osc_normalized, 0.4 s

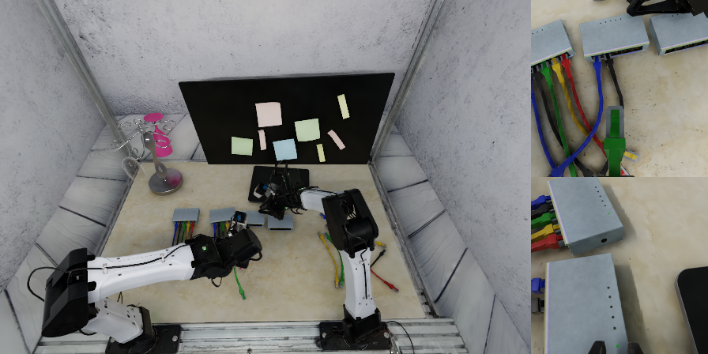R 425 -39 54, 18 76 -62, 97 -24 -1, 12. L 226 35 148, 65 -13 -75, -25 -97 -5, 6. Camera -146 -47 877, 67 -1 -74, -1 -100 -1

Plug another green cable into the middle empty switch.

[0.000, 0.000, 0.000, 0.000, 0.000, 0.000, 0.74, 0.111, -0.080, -0.328, 0.000, -0.001, 0.075, 1.00]
